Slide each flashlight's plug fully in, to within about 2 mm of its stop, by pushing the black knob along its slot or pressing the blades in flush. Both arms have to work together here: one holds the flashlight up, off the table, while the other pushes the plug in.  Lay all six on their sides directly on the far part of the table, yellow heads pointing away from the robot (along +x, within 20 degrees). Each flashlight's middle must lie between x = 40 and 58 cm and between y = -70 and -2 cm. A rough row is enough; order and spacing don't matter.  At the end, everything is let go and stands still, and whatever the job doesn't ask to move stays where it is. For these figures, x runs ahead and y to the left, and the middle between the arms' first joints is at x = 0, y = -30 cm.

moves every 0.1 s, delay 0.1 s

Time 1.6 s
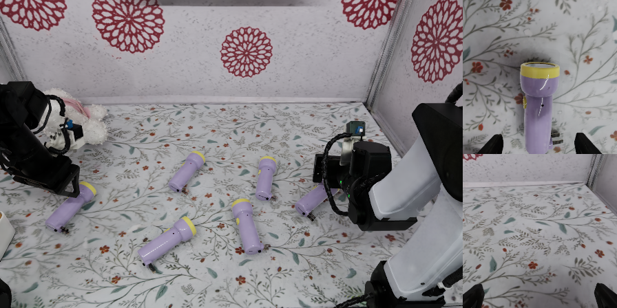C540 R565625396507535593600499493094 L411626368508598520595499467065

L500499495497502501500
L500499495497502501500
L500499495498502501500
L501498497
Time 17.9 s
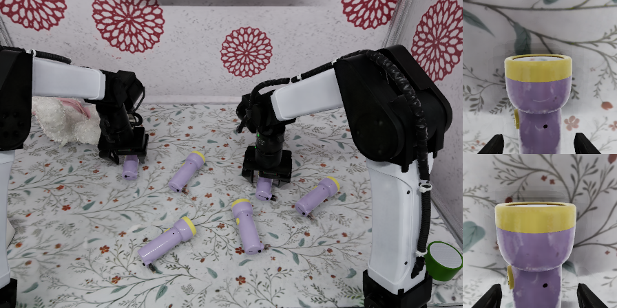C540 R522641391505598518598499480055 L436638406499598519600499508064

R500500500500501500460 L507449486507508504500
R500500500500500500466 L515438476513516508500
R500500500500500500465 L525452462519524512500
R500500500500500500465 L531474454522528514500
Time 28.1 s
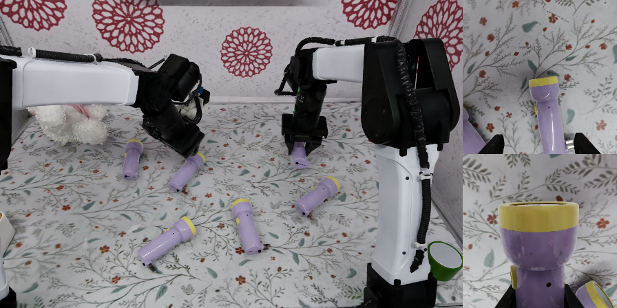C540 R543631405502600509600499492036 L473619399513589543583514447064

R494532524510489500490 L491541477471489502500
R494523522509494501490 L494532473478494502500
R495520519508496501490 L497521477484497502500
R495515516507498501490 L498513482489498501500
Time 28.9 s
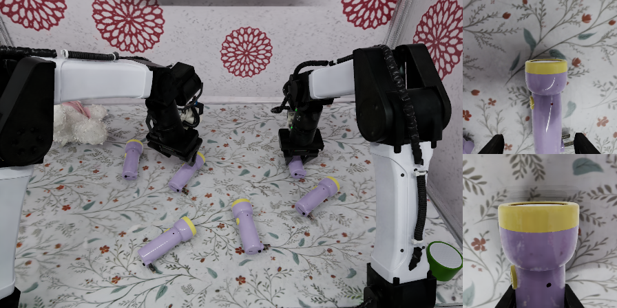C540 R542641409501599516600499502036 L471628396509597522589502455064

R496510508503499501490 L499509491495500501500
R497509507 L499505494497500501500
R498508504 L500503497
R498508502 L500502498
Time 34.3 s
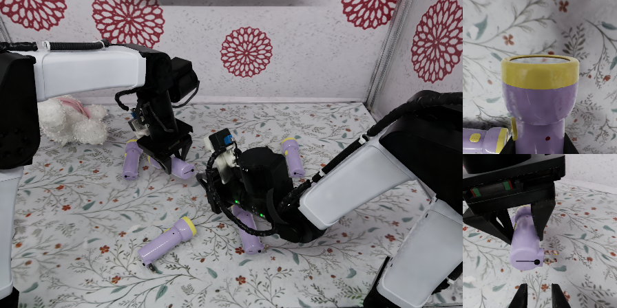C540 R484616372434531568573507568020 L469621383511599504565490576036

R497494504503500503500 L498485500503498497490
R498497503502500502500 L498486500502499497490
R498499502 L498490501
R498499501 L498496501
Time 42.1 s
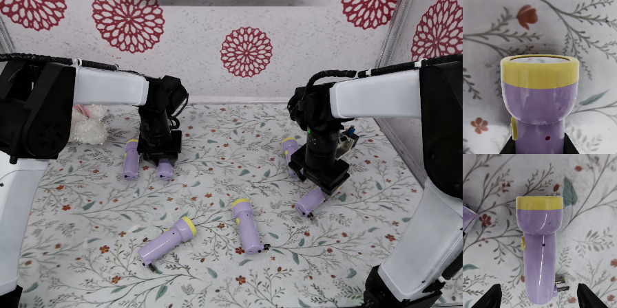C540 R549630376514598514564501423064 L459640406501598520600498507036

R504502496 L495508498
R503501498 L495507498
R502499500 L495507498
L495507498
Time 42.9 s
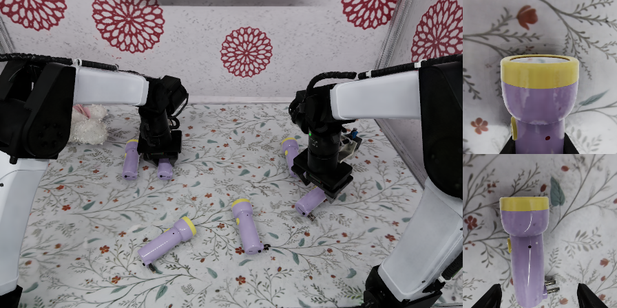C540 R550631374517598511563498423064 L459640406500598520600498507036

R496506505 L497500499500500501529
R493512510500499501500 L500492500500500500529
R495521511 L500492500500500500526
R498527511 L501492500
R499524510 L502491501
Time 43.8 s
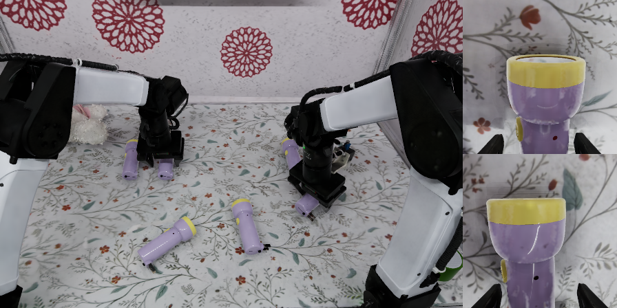C540 R550641376517598510563496422064 L458640406499598520600499507064

R498502505 L502494501
R498502503 L501496500
R498502503 L501496500
R498502502 L501497500
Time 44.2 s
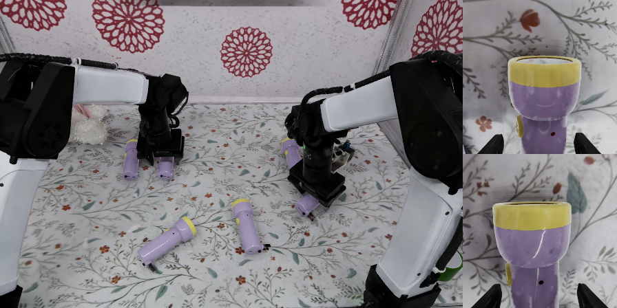C540 R550641377517598511563498423064 L458639406499598520600499507064

R498501501 L502497501
L502497501
L501497501
L501497501
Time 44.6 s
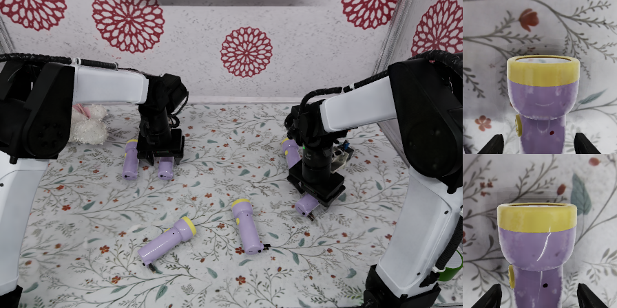C540 R550641377517598511564498423064 L458639406500598519600499506064

L500498501
L500498501
L500498501
L500498500
L500498500
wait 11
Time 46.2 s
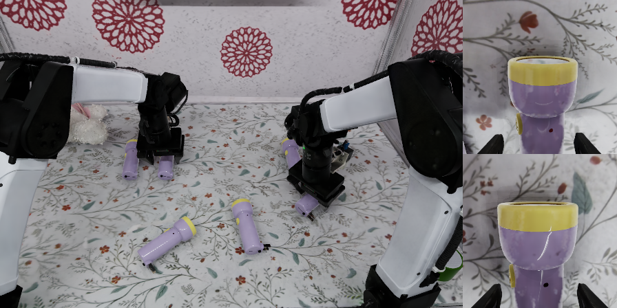C540 R550641377517598511564498423064 L459638406500598520600498507064

hold
R500500500500501500460 L500485497
R500500500500501500460 L500469495
R500500500500500500460 L504451487507508504500
R501500500500500500466 L508439480514516508500
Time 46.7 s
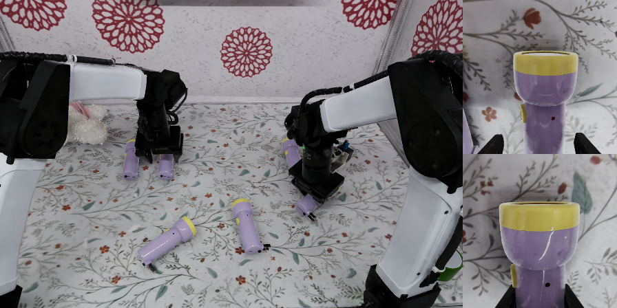C540 R549641377516598511564498423036 L458635405500598519600499506064

R501500500500500500466 L512449469521524512500
R500500500500500500466 L518467460524529514500
R497487501 L519489461527530513500
R494473501 L520497470531529510500
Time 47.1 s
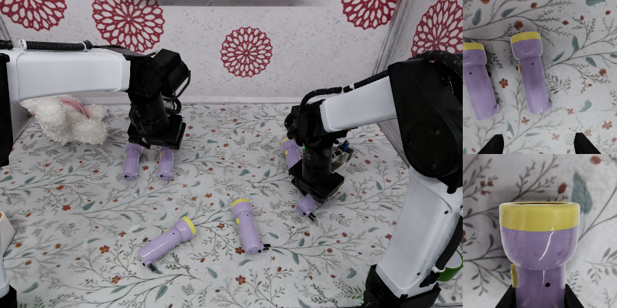C540 R550641377517598511564498423036 L462617393499593538598508483064

R481454503499500502490 L522496477535527504500
R467441505499499504490 L527489481538527499500
R448445503496498507490 L532483481539527492460
R439458498493498509490 L536479480539527487460
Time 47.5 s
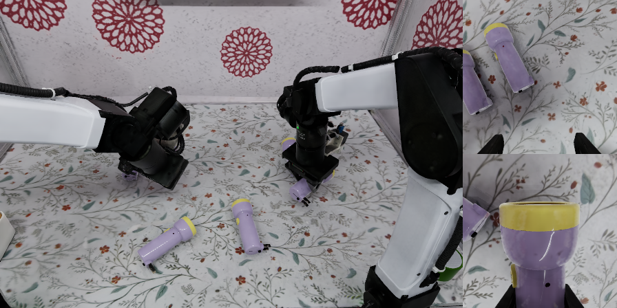C540 R542629381514598512565500424036 L465620377508580560588522458055

R433479494488498509490 L539476476538526481475
R431493492485498509490 L541474471536526476495
R433496493486499508490 L550473471531524472500
R435494495488500508490 L558472473527523469500
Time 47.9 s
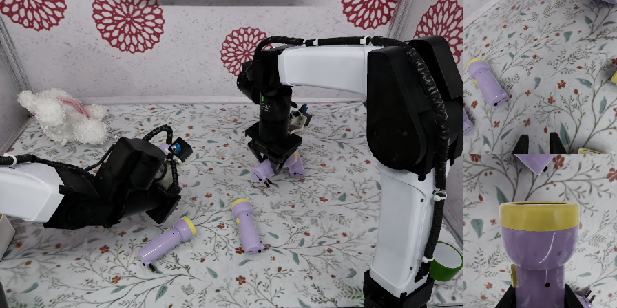C540 R519621383504600504570500428036 L473621365536557574576528442021

R449492495491501507490 L558473492520518472500
R461493495493501505490 L550480508514513477500
R481496493495502502490 L533481512510507483500
R493497494496502500490 L522479509508504487500
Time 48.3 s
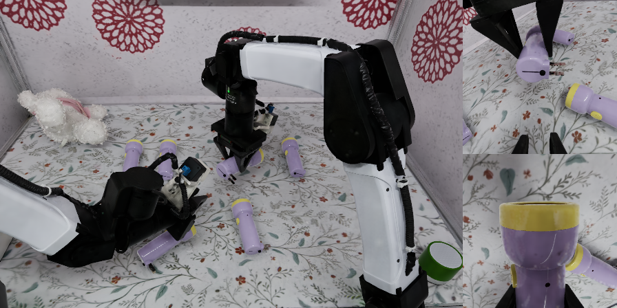C540 R502620383497600497571500429036 L486621362557537573570524433021

R499498494497501500490 L515477505507503489500
R499498496 L512483503505503492500
R499498498 L509490503503502495500
R499498499 L508493503502502496500
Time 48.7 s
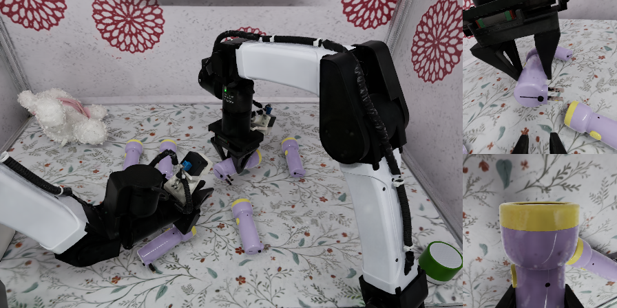C540 R501620382497600495570498428036 L489617363561529574571522433021

R499498499 L506496502502501497500
L504498501
hold
hold
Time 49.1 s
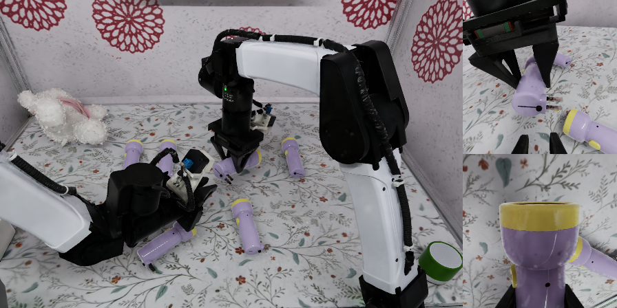C540 R501619381497600494570498428036 L490616364562526574571521433021

hold
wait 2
L500502500
L500502500
hold
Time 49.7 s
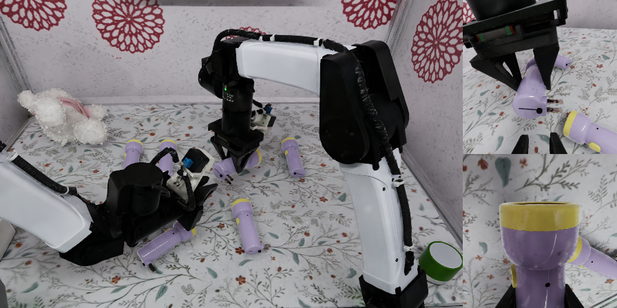C540 R501619381497600494570498428036 L491615364563526574571521433021

hold
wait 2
R492500494500497500490 L500501499
R484500488500495500490 L501501498
R478500483500492500490
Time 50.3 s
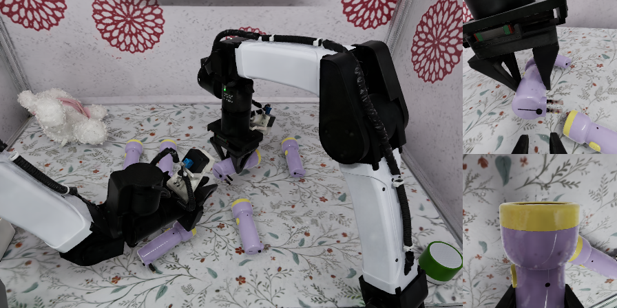C540 R500619380497600494571498429036 L491616364563526574571521433021

R477501480500491500490
R484501485500494500490
R488500489499496500490
R488500488498496501490
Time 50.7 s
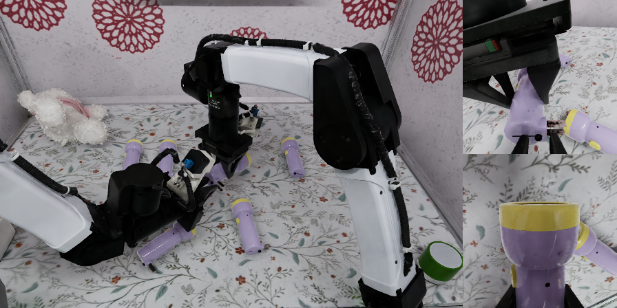C540 R496619377500600497575498434036 L490616364562526574571521432021

R487500487497496502490
R488501485497497503490 L500499500500500499486
R487501484496497503490 L500498500500500499486
R492501487496498504490 L496497504500500499494
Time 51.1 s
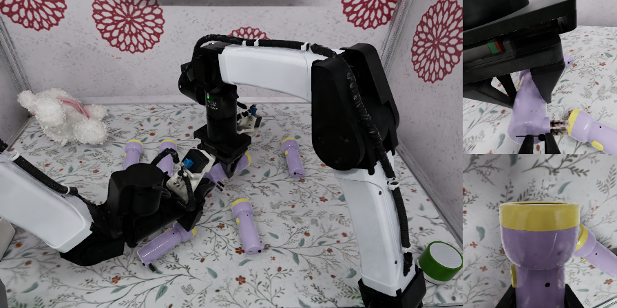C540 R496619377502600498576497435036 L490616364561526575571522434009

R497501490496500504490 L492496509500499499500
R502502492496502504490 L488494512501499499500
R508502493496503504490 L484493516501498499500
R509501490496502504490 L481490518502496499500
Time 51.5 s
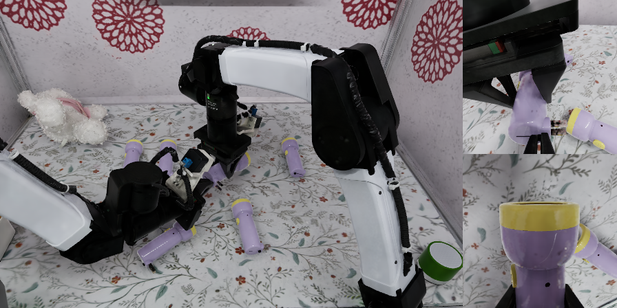C540 R495620378500600498575499434036 L489617365563528573570522432005

R511499487496501502490 L478487521503494498500
R512496485 L476483523504493497500
R511495486 L476483522504493498500
R513495484497499499490 L479484519504493497500
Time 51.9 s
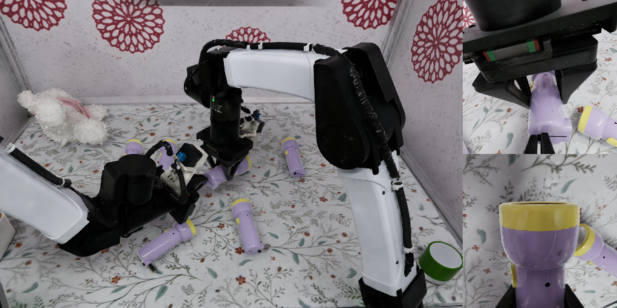C540 R495621378496600498573501432036 L486617368563529572569522431005

R514496482496498498490 L480485517503492497500
R516497480494498496490 L482486515503491497500
R516497480494498496490 L482486515504491497500
R516497480493498496490 L482486515504490498500
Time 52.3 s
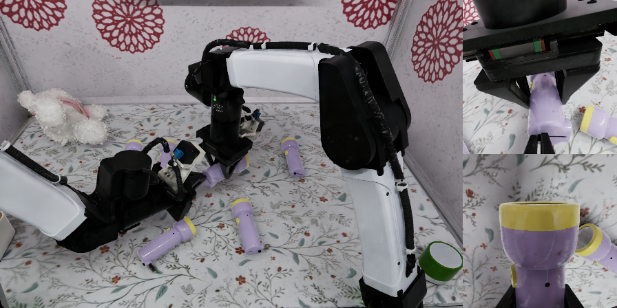C540 R495621379494600500573505432036 L486616369564529571568522430005

R516497479493498496490 L482486515504490497500
R516498480493498495490 L483487514504490498500
R516500480493498495490 L483489514503490498500
R517501480493498494490 L483490515503490498500
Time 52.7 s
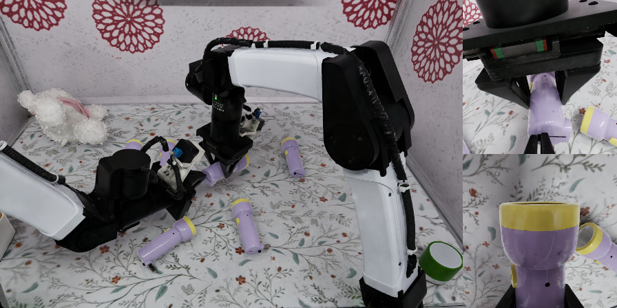C540 R495620379492600501573506432036 L486615369564528571568522430005

R517501480493498494490 L483490515503490498500
R516500480492498494490 L483490514503490498500
R516500480492498494490 L483490515503490498500
R508500490496499497490 L483492502502495499540
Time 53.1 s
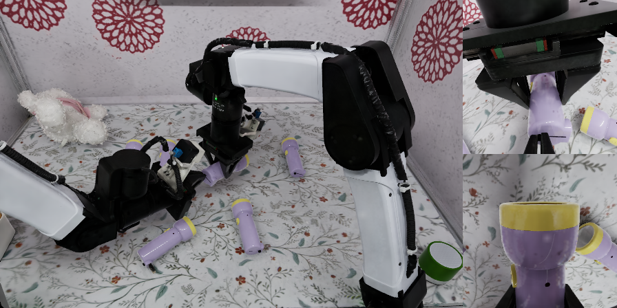C540 R494620379492600501573507432036 L486615369564528571568522430005

R500500500500500500490 L483494490500500500540
R498499503 L472495472499501504540
R496499507503500501490 L466502455496503508520
R499500520504494500490 L466515453489503520511
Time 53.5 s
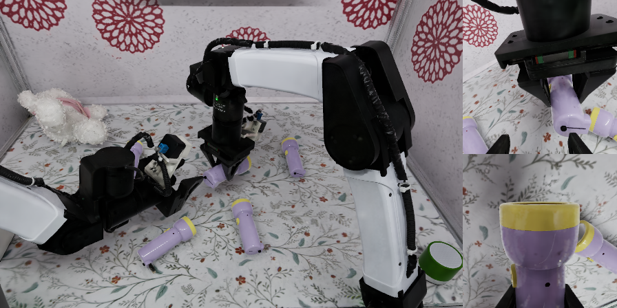C540 R496620377494600498573503432036 L479610367562524574571522433058

R503501533505488498490 L472528458482503531500
R506503550507477495490 L477542465474502540500
R513507560509470492490 L477550468468501544500
R517510562511464490490 L473553467464500542500
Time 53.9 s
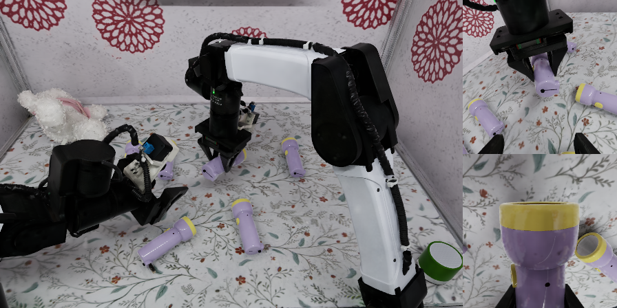C540 R494620385494600500581505442036 L474606357558541570566527430064

R519512558512460489490 L469553465461498540500
R517522553513458490490 L468553463458496536500
R514532551515458491490 L469548461456494531500
R509541543514465494490 L472544461456492525500
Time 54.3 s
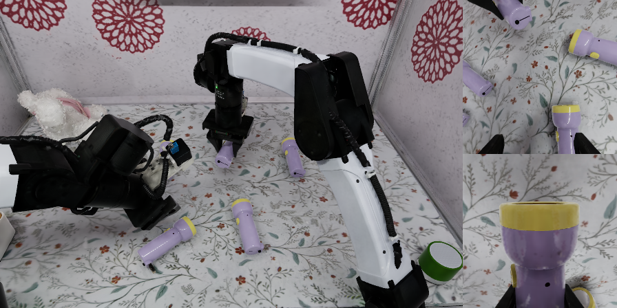C540 R498625400500600507597502475036 L470615353536577552560524423064

R505547536513472495490 L474540463457491521500
R501543528511482497490 L479537469465492515500
R498536525510490499490 L484533473473493511500
R497525523509495501490 L489522476481496507500
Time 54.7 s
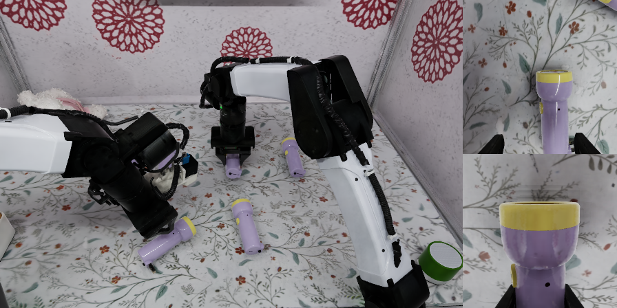C540 R501638404502599511600498501036 L466625348519595525563508423064

R497519521509498501490 L493512481487498504500
R499514518507499501490 L494505485491499503500
R501513514505500500490 L495503487492499502500
R502512511504500500490 L494503488493499503500
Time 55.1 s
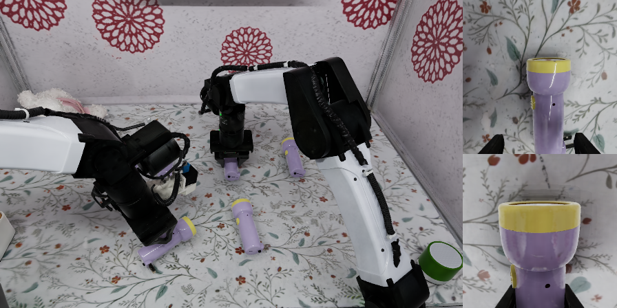C540 R500641407500599516600499504036 L465629346516597518565504424064

R502512510503500499490 L494503488493499503500
R503512509503500499490 L494504490494499503500
R503511509 L496504492495500502500
R503511508 L497503495497500502500
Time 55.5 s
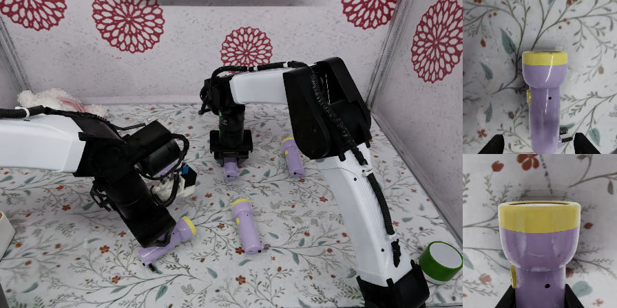C540 R499642408500598517600500505036 L464629344515598514565501424064

R503510505 L499501498
R503510505
R503510505
R503510505
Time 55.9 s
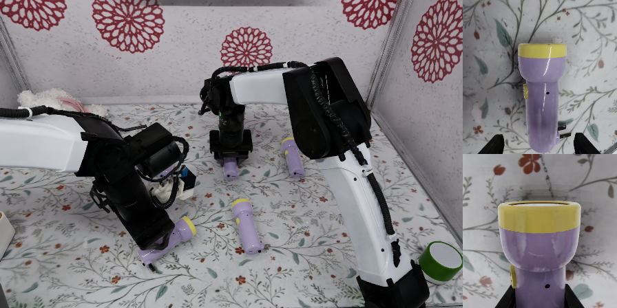C540 R499642408499598518600500505036 L464630343514598512566500424064

R503510505
R502500502500501499529 L502508501
R500490500500500500529 L504516501501499499500
R500490500500500500526 L506524501
R499486500 L505530501
R498485501 L504528500
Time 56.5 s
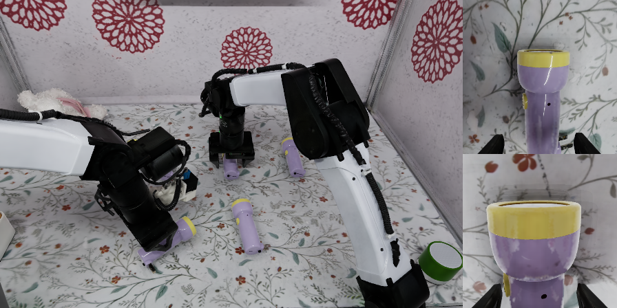C540 R500643408500599517600499505064 L465633344514598512567500425064

R497485501 L504524500
R497485501 L504514500
R497485501 L502509499
R497485502 L500506498
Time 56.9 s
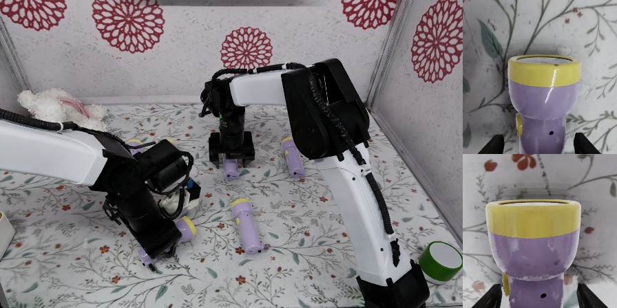C540 R500643408501599517600499505064 L466639345514598512567499426064

R497486502 L498506496
R498489501 L497506496
R498491501 L496506495
R498491501 L497505496
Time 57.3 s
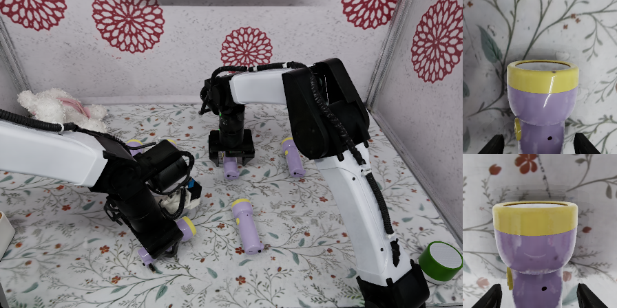C540 R500642408501599517600499505064 L466639345515598513567499426064

R498491502 L498503498
R498492502
R499495502
hold
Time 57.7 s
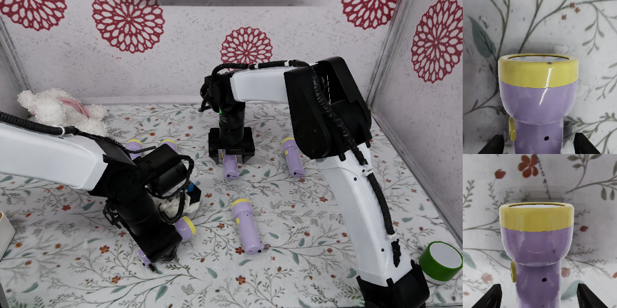C540 R500640408500598518600499505064 L466641344515598512567499425064

hold
R500502499
R500502499
R500502499
R501502499
R501502499
R500502499
R500502499
R500502499
R501502499
R500502499
hold
R500502499
R501502499
R501502499 L500499500500500500460
R501502499 L500499500500500500460
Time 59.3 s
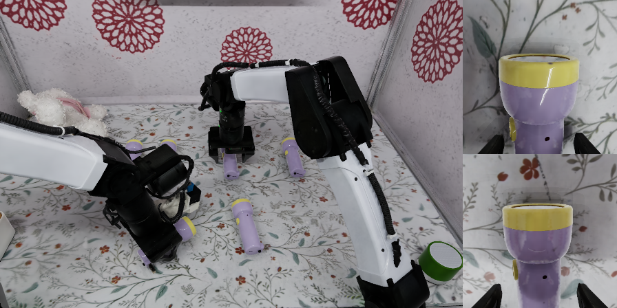C540 R500639409499598518600500505064 L466641344515598512567499425054

L500500500500500500460
R500502499 L500500500500500500465
L500499500500500500465
L500499500500500500465
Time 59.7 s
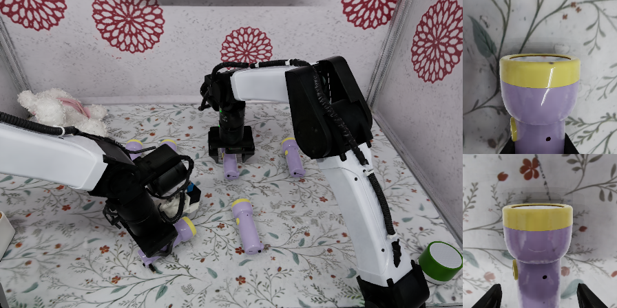C540 R500639409499598518600500505064 L466641344515598512567500425036

R500491498 L501485503
R500480497 L501470506
R500461493503499501500 L503457514499489500490
R499443491508497503500 L506449521498478499490
R500437481516494505500 L504455526496468499490
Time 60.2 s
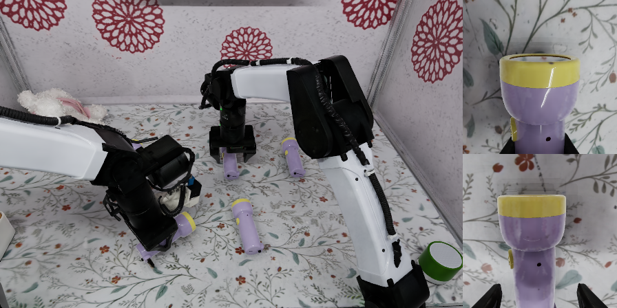C540 R501636407500599517600499505064 L467634345513599511569499428036

R501442469522491507500 L498466525494462501490
R500461462525488507500 L494481522491459503490
R496473469529487509500 L494488521490458503490
R493481477531487510500 L495490523490457501490
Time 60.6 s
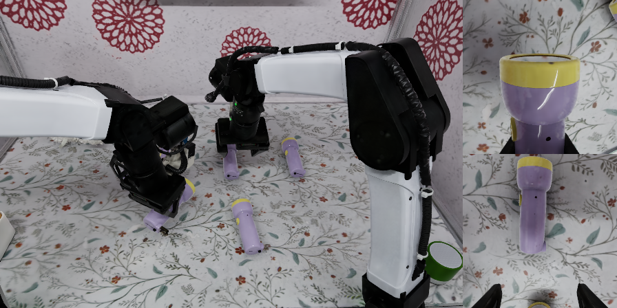C540 R504621392492595531599504514064 L468623354510599511590496456036

R492482482532487511500 L497489525492456499490
R490479485533487513460 L499490526492456498490
R489476485533486514460 L500492525492456497490
R488474484533486515474 L502494525492457496490
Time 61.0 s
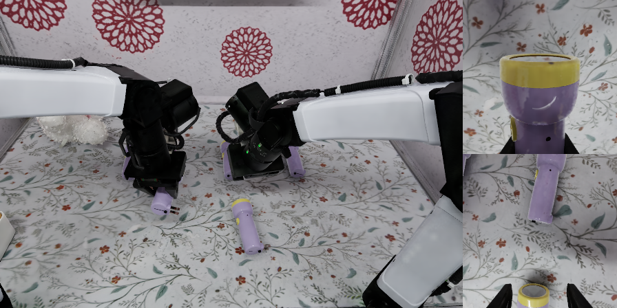C540 R507621378478584549595508529036 L468620362507599508600493496036

R487473482533486515494 L502494526493457495490
R481472481532486516500 L502495527493457494490
R477472479532486516500 L503495529494456493490
R463473494531486517500 L503495530494458493490
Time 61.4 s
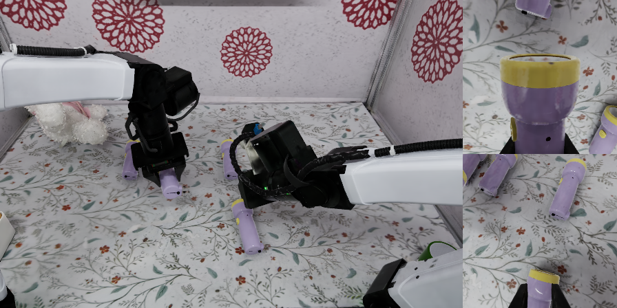C540 R506620366459566563588510546020 L468619371509599506592490537036

R453474508531487517500 L503495530495460493490
R447475526529488518500 L503495526496467494490
R446474534529488519500 L502496522496473495490
R455473532524491517500 L502498514497482497490
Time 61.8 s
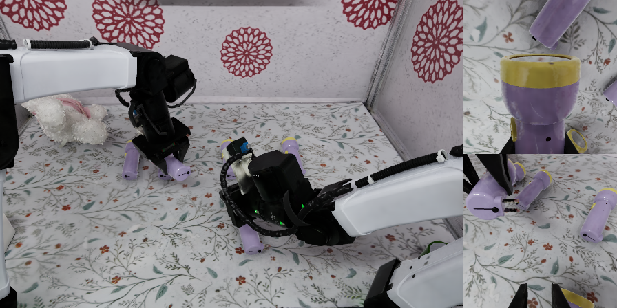C540 R495623365445549567579507560020 L469618380512599507572486568036

R461464528521492517500 L501499508497489498490
R472459520517495515500 L500500503498494499490
R479460515513497513500 L500499503498497499490
R486469508510497509500 L500499503
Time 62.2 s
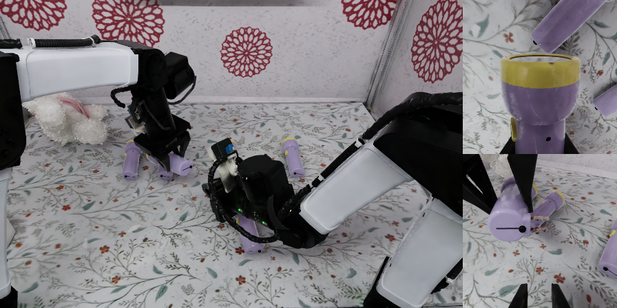C540 R487622371437536569575506566020 L469618382513599507564486575036

R490478506507498507500 L500499504
R491481505506498506500 L499499503
R491483506505499505500 L499500502
R493486505504499504500
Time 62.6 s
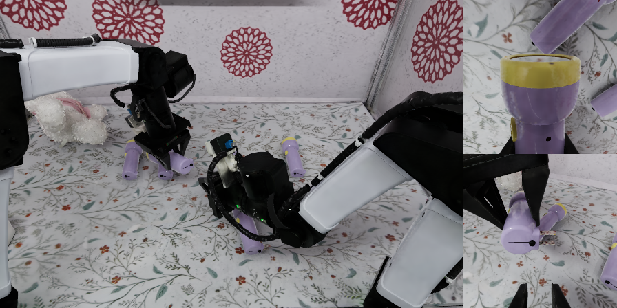C540 R485618372435531569574506567020 L469618383514599507563486576036

R495491504503499503500
R498497501
hold
hold
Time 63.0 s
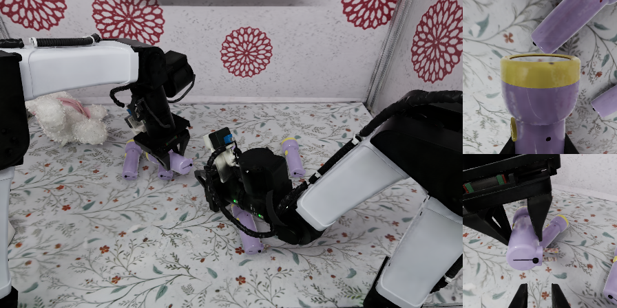C540 R483615373433527570573507568020 L469618383514599506563487576036

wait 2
L507500495500502500490
L514500489500505500490
L521500484500507500490
L525500480500509500490
L521500483500507500490
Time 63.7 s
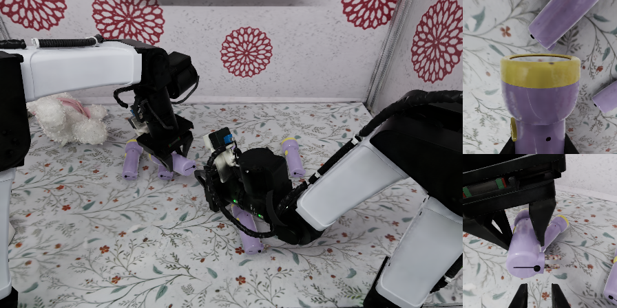C540 R483615373433526570573507568020 L472618381514599506566487574036

L514500488500505500490
L509500492500503500490
L509501492500503500490
R500501500500500500486 L510500491500503500490
